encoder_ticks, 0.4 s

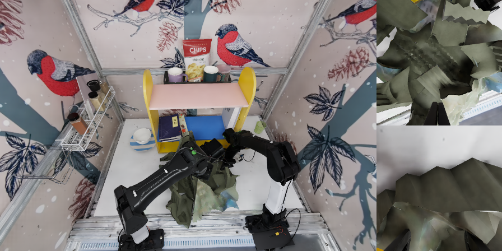R joints 15 110 77 -57 -25 101, 312 -142 57, -13 43 -89, -99 -9 11, 60. L joints -61 97 108 -86 -11 -30, 191 17 251, 27 -13 -95, -51 -86 -3, 0. Camera -104 106 890, 67 -9 -74, -12 -99 0
2221,3302,2922,1398,1767,3201,60,1356,3154,3272,1074,1926,1706,0

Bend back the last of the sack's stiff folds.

2221,3332,2902,1402,1809,3197,62,1366,3148,3269,1067,1909,1735,0
